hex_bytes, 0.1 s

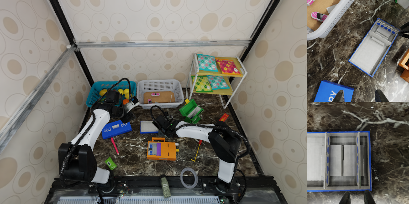R 82 823 441, -2 85 53, 100 -1 5, 19. L -122 685 462, 51 77 37, 59 -1 -81, 37. Camera 875, 0 77 64, 100 0 0

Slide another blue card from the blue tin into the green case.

8067F682C800800800CF68008008008008008009AB
